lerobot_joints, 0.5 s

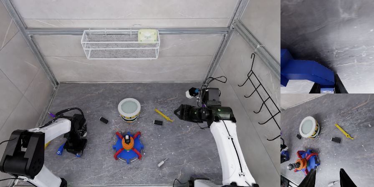R joints -4 69 71 -57 -27 7, 298 -251 249, 52 42 -74, 9 -89 -45, 41. L joints -9 94 49 -57 0 -2, 204 275 14, -21 2 -98, -11 -99 0, 18. Camera -120 -51 885, 65 -1 -76, -2 -100 0
{"right_j1.pos": -3.8, "right_j2.pos": 69.1, "right_j3.pos": 71.1, "right_j4.pos": -57.5, "right_j5.pos": -27.5, "right_j6.pos": 6.6, "right_grip.pos": 46, "left_j1.pos": -8.5, "left_j2.pos": 93.8, "left_j3.pos": 49.5, "left_j4.pos": -57.3, "left_j5.pos": 0.1, "left_j6.pos": -1.8, "left_grip.pos": 20}

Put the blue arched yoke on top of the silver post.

{"right_j1.pos": -3.8, "right_j2.pos": 69.1, "right_j3.pos": 71.1, "right_j4.pos": -57.5, "right_j5.pos": -27.5, "right_j6.pos": 6.6, "right_grip.pos": 46, "left_j1.pos": -9.0, "left_j2.pos": 89.7, "left_j3.pos": 57.4, "left_j4.pos": -69.3, "left_j5.pos": 0.0, "left_j6.pos": -2.3, "left_grip.pos": 4}
